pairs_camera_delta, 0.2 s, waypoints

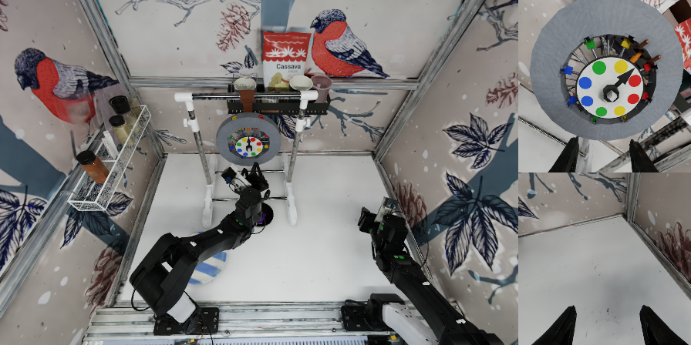R 418 149 840, 22 -44 87, 96 26 -11, 58. L -28 -14 792, -4 -81 59, 72 -43 -54, 43. Camera 894, 1 -63 -77

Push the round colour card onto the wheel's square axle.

R: position x=+0 y=+0 z=+0 rotation rx=+0.2 ry=-0.5 rz=+0.5 grip=+1 | L: position x=-5 y=-1 z=-14 rotation rx=+1.5 ry=+0.4 rz=-1.5 grip=+1
